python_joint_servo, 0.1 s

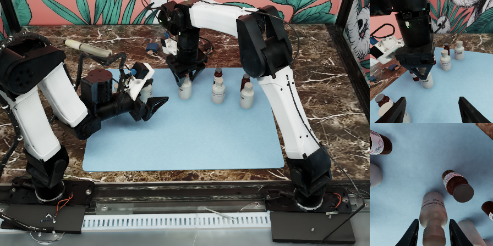R joints 39 130 114 -67 2 4, 362 -5 67, 9 5 -99, 57 -82 2, 40. L joints -34 87 9 67 13 14, 262 70 112, 64 -75 -18, -77 -61 -18, 69. Camera -576 -33 862, 69 2 -72, 3 -100 0
right.servo_j([0.685, 2.271, 1.984, -1.173, 0.037, 0.076])
right.gripper.move(0.040)
left.servo_j([-0.592, 1.516, 0.158, 1.178, 0.235, 0.236])
left.gripper.move(0.069)

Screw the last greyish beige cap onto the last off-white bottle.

right.servo_j([0.680, 2.229, 1.971, -1.157, 0.019, -0.016])
left.gripper.move(0.070)
